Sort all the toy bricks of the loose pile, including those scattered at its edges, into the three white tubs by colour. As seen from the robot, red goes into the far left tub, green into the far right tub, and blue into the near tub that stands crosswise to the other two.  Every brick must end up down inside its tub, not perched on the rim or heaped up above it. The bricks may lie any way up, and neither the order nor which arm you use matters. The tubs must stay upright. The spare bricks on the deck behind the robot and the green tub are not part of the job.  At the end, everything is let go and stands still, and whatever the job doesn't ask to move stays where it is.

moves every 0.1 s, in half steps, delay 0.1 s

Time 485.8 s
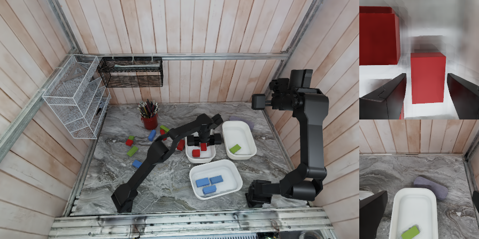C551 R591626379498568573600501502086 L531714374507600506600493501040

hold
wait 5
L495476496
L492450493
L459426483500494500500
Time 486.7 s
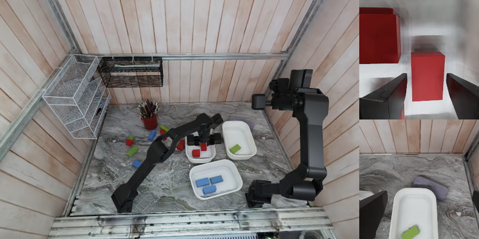C551 R591626379498568573600501502086 L531712374508599507600492501039

L429416473498488501500
L396440466497480502506
L381466463497476502506
L370492458494470502500
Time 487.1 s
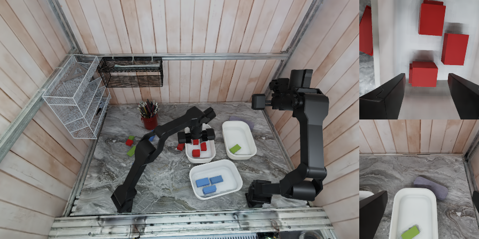C551 R591626379498568573600501502086 L516697368506600506599494511044

L370500461494466502500
L370508461494462502500
L371512460494460502500
L370512461495456504500
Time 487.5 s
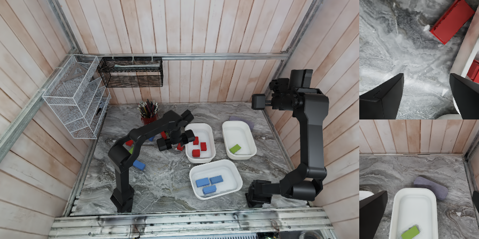C551 R591626379498568573600501502086 L490697360503600503594496535046

L370512461495454504500
L370512461496448501500
L368516459496444501500
L374522460496440501500
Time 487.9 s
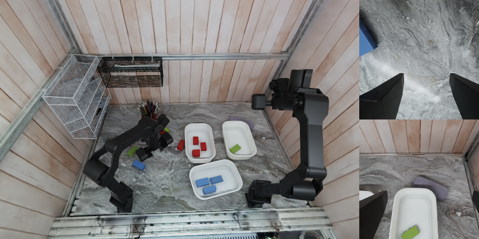C551 R591626379498568573600501502086 L464698352501600501577499564046

L377528461496438501500
L411534472497452500500
L448538484498470501500
L481522495500488500500
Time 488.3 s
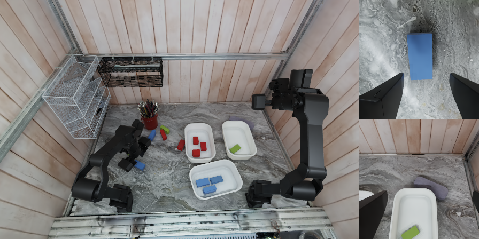C551 R591626379498568573600501502086 L443704345500600499548501588046

L493508498
hold
hold
hold
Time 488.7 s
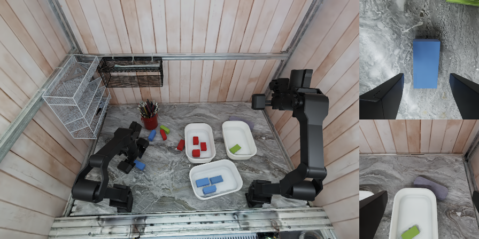C551 R591626379498568573600501502086 L441706345500600499545501589046

hold
L498528501
L500558503
L501564502
L500552500
L500530500500500500460
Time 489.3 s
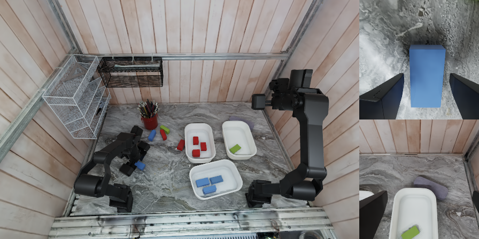C551 R591626379498568573600501502086 L441715345500600499545500589046

L500514500500500500460
L500504500500500500470
L500502497498500501474
L500502497498500501474
